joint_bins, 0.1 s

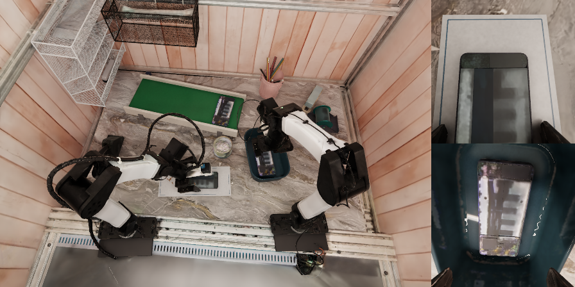R joints 20 90 65 -66 1 12, 247 -214 98, -2 -1 -100, 15 -99 0, 90. L joints -40 89 33 -9 27 47, 177 59 17, -2 -58 -82, -100 4 -1, 87. Camera -151 0 942, 46 -2 -89, -3 -100 0

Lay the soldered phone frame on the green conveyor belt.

128 128 128 128 128 128 247 128 128 128 128 128 128 229
